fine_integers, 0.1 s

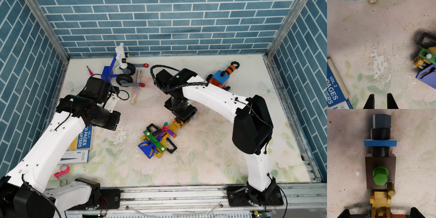R 308 -36 98, 10 -7 -99, -73 -69 -2, 69. L 251 223 162, 32 -11 -94, -32 -95 1, 16. Camera -100 31 833, 51 0 -86, -2 -100 -1
30776,-3558,9839,28595,-12340,1771,6921,25137,22335,16231,29954,-4893,5204,1621

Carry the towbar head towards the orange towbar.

31134,-4367,7996,27988,-12476,2434,6958,25143,22334,16241,29948,-4889,5225,1643
